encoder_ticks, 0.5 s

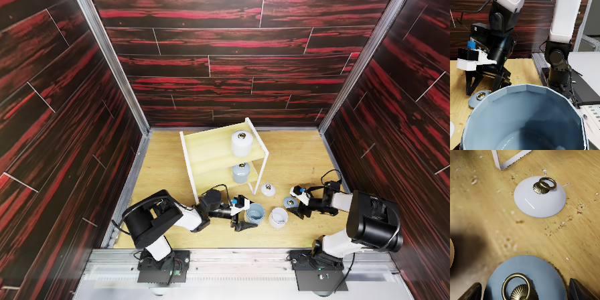R joints -21 87 26 -20 -49 -78, 238 -258 24, 37 67 -65, 87 -49 -1, 74. L joints -52 94 22 64 44 6, 137 -54 148, -10 -99 -10, -100 10 1, 75. Camera -114 59 876, 62 0 -78, 0 -100 0
1807,3035,2341,1825,1488,1157,74,1459,3113,2296,2779,2547,2112,75

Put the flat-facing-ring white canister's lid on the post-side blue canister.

1724,3008,2401,1630,1486,1017,87,1459,3113,2296,2779,2547,2112,58
